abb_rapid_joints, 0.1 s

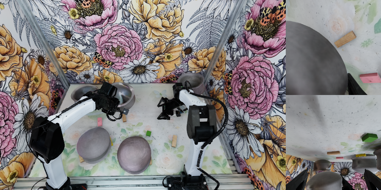R joints -1 113 87 -58 -39 99, 391 -205 110, 9 63 -77, -99 14 0, 93. L joints -29 110 92 -43 1 90, 412 65 144, 41 -25 -88, -76 43 -48, 43. Camera -121 -67 862, 66 -4 -75, -6 -100 0
T_ROB_R: MoveAbsJ [-1.1,113.3,87.1,-58.3,-39.1,98.9], vmax, fine, tool0;
T_ROB_R: g_MoveTo 93.4;
T_ROB_L: MoveAbsJ [-29.4,109.6,91.6,-43.2,1.2,89.7], vmax, fine, tool0;
T_ROB_L: g_MoveTo 42.9;

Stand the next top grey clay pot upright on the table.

T_ROB_L: MoveAbsJ [-37.4,114.1,92.1,-42.6,0.0,89.8], vmax, fine, tool0;
T_ROB_L: g_MoveTo 39.1;
